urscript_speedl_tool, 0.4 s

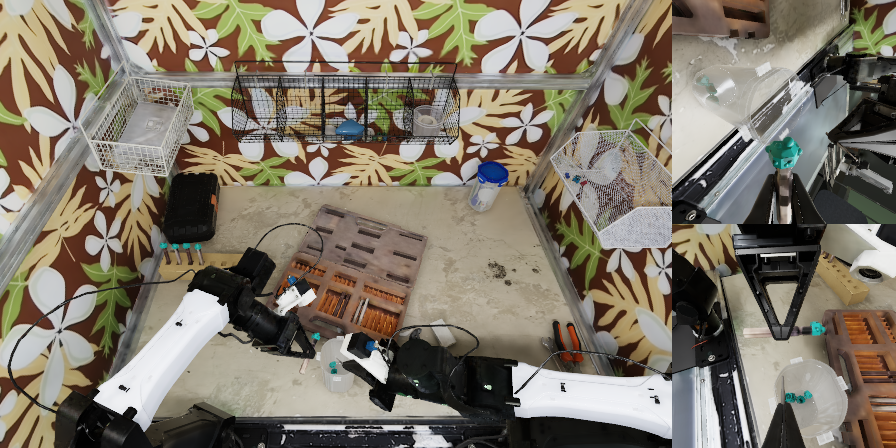R 24 692 219, -80 51 31, 36 0 93, 2. L -56 699 248, 71 65 -25, 60 -76 -26, 10. Camera 885, 0 78 63, 100 0 0

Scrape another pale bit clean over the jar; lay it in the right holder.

speedl(in_tool([0.000, 0.000, 0.001, 0.00, 0.00, 0.00]), a=5) # right
rq_move(255) # right
speedl(in_tool([-0.037, 0.029, 0.072, 0.00, -0.07, 0.06]), a=5) # left
rq_move(255) # left
